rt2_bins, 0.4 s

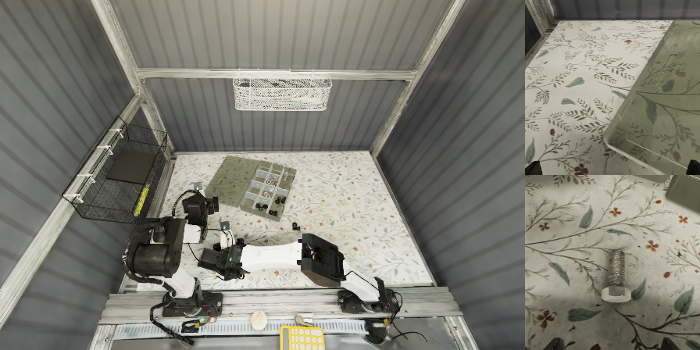R 204 193 51, 72 15 -68, 21 -98 0, 63. L 399 326 81, 89 19 -42, 16 -98 -9, 94. Camera -129 71 877, 63 -1 -77, -2 -100 0

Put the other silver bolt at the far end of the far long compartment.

0 126 128 128 128 128 128 82 128 128 128 128 128 128 0
